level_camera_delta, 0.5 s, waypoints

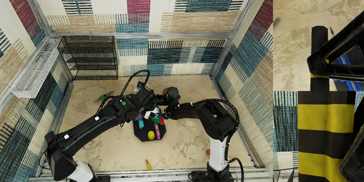R -10 627 482, -99 -13 -6, 13 -99 -3, 36. L -22 602 436, -3 70 71, 95 25 -21, 32. Camera 872, -1 76 65, 100 1 0

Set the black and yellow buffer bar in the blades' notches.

R500500500500500500485 L502516511500500501499
